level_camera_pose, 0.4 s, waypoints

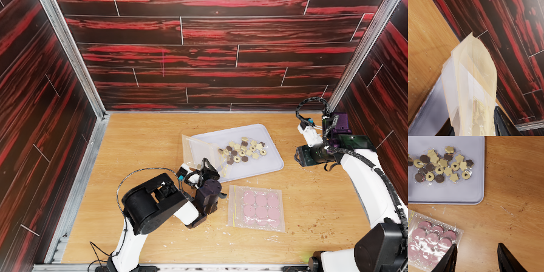R 342 692 465, -12 88 47, 97 0 24, 45. L -5 793 497, -12 11 99, 53 -83 16, 36. Camera 899, 0 78 63, 100 0 0
R586673366488588547597500524045 L499698374488511599553417516036

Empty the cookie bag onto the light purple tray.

R586673366488588547597500524046 L488695376486511598557419517031
